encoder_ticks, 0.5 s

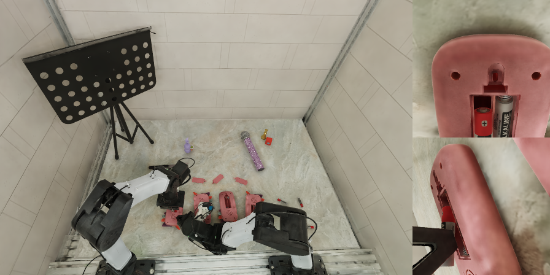R joints 75 115 48 30 23 108, 179 127 32, 56 61 -56, -39 -41 -83, 0. L joints -32 96 54 -49 0 -29, 224 157 38, -2 -1 -100, -7 -100 1, 9. Camera -106 53 902, 63 -4 -78, -3 -100 3
2904,3359,2592,2385,2310,3280,0,1679,3145,2667,1493,2052,1716,9

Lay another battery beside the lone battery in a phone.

2904,3362,2594,2368,2309,3280,0,1680,3142,2665,1531,2022,1718,0
